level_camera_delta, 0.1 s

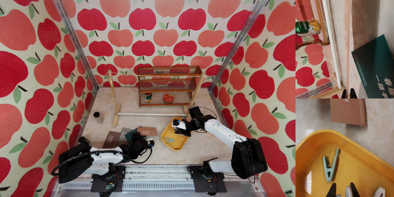R 199 779 353, -67 74 5, 7 0 100, 18. L -62 811 347, 9 47 88, -10 88 -46, 2. Camera 882, 0 77 64, 100 -1 0

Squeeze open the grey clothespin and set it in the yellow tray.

R498518497501498500487 L499510498502498496498
